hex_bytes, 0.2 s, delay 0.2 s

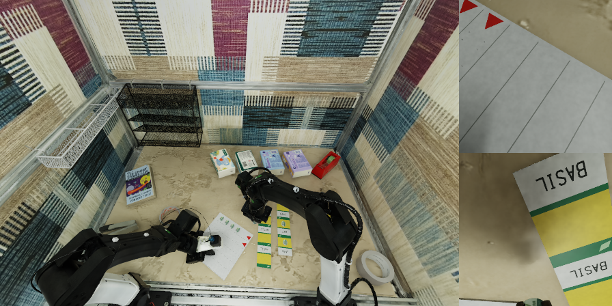R 98 787 378, 2 100 -3, 87 -3 -49, 12. L -75 818 263, 66 75 -2, -3 1 -100, 0. Camera 834, -1 72 69, 100 1 0

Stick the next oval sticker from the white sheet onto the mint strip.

9088BF81180D7FE735EE0800800800800800800FFF
